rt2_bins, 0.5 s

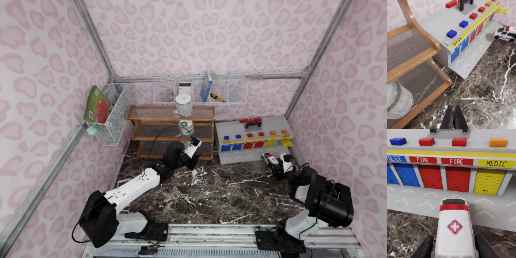R 356 -349 82, 88 37 -30, 38 -93 -3, 44. L 314 70 205, 62 -61 -49, -69 -73 2, 0. Camera -133 25 898, 66 9 -74, 8 -100 -5

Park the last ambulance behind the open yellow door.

0 150 88 119 126 130 105 255 128 127 128 129 129 129 255
